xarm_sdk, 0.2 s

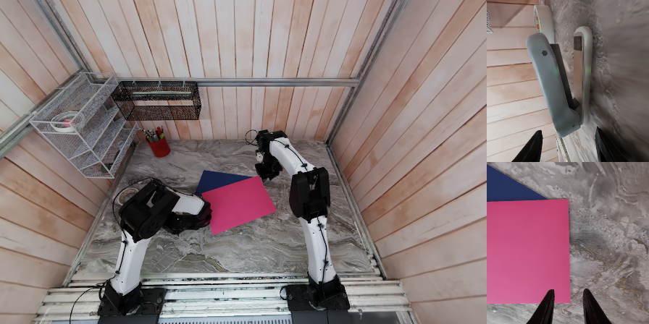R 435 -175 87, -1 0 -100, 31 -95 0, 31. L 266 288 33, 17 92 -36, -8 -35 -93, 53. Camera -51 -59 800, 64 -1 -77, -2 -100 0
right.set_servo_cartesian([434.9, -174.7, 86.9, -179.9, 0.8, 17.9])
right.set_gripper_position(280)
left.set_servo_cartesian([266.1, 288.0, 32.6, -110.9, 0.7, -10.8])
left.set_gripper_position(477)

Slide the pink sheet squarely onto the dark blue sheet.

right.set_servo_cartesian([434.8, -174.9, 87.0, -179.9, 0.9, 17.9])
right.set_gripper_position(269)
left.set_servo_cartesian([270.0, 289.9, 72.7, -114.7, -0.2, -10.6])
left.set_gripper_position(565)
